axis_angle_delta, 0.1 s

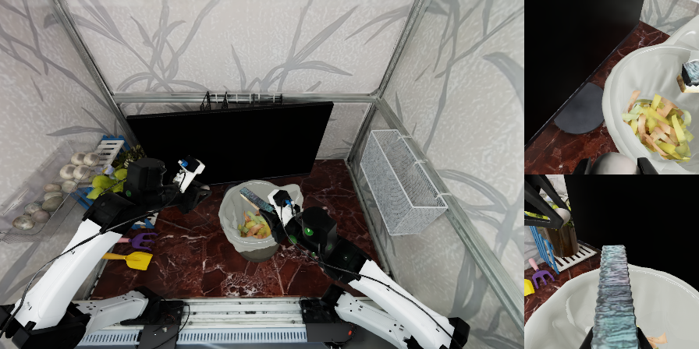R 209 -79 344, 67 72 -21, 73 -68 0, 23. L 268 106 364, 56 -63 -54, -74 -68 2, 33. Camera -122 -65 894, 65 -1 -76, -1 -100 0

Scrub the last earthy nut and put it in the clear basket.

right position: 0.0 0.0 0.0; gripper: 0.0
left position: -1.2 -5.6 4.2; rotation: -0.76 -0.27 -0.59 3.3; gripper: 0.0
